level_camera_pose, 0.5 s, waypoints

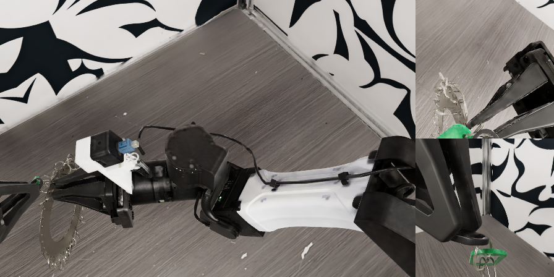R -193 514 223, -99 -5 -11, -11 1 99, 12. L -226 471 200, 53 56 64, 85 -38 -37, 17. Camera 753, 0 86 50, 100 0 0
R452629306401495489489501599012 L444618300553556564585462463017

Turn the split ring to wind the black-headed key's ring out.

L444618300553556564585462463013
